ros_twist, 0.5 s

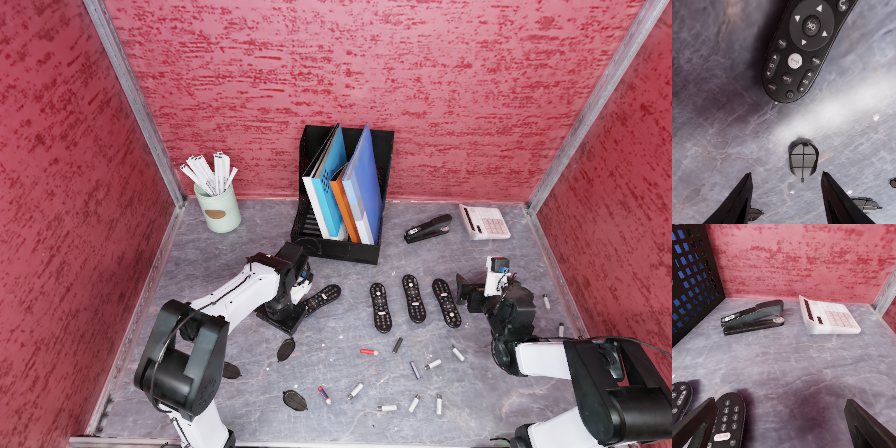R 390 -294 110, 95 1 -32, 2 -100 2, 97. L 286 191 66, 3 -1 -100, -50 -86 -1, 55. Camera -111 81 910, 65 -1 -76, -1 -100 1

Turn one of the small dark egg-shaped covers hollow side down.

right_twist: {linear: {x: 0.000, y: 0.000, z: 0.000}, angular: {x: 0.00, y: 0.00, z: 0.00}}
right_gripper: {position: 0.097}
left_twist: {linear: {x: -0.003, y: -0.001, z: -0.004}, angular: {x: 0.00, y: 0.00, z: 0.00}}
left_gripper: {position: 0.054}
